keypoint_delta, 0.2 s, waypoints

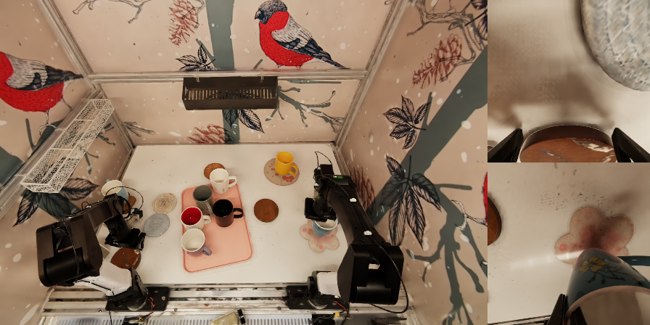R 251 750 360, 1 100 6, 98 1 -22, 6. L -456 861 298, -2 98 -17, 99 -1 -15, 84. Camera 877, -1 76 65, 100 1 0

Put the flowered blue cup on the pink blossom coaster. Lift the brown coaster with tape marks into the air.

R508499507509500501496500503 L500500500496500501504500499
